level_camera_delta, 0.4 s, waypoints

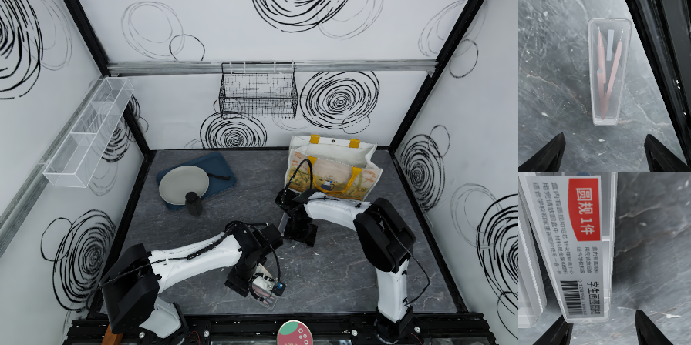R 137 874 407, 3 100 -4, 94 -4 -33, 58. L -40 806 260, -1 100 0, -49 -1 -87, 76. Camera 892, 0 77 64, 100 0 0

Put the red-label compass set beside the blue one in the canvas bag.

R503506529502498502499 L500500500500500500501
